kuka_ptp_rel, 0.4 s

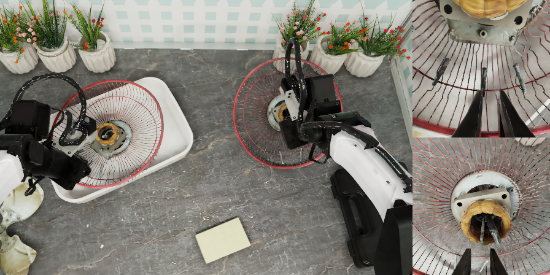R joints 9 113 82 -30 2 -12, 472 -232 83, 47 4 -88, 32 -94 13, 21. L joints -2 102 71 -45 17 31, 372 252 78, 21 -28 -94, -57 -82 12, 14. Camera 72 1 867, 43 -3 -90, -2 -100 2

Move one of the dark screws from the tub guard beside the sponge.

R: PTP_REL {A1 -0.02, A2 0.64, A3 0.08, A4 0.53, A5 -0.04, A6 -0.14}
R: GRIP(19.8)
L: PTP_REL {A1 -0.04, A2 0.29, A3 -0.76, A4 1.32, A5 -0.04, A6 -0.19}
L: GRIP(15.1)
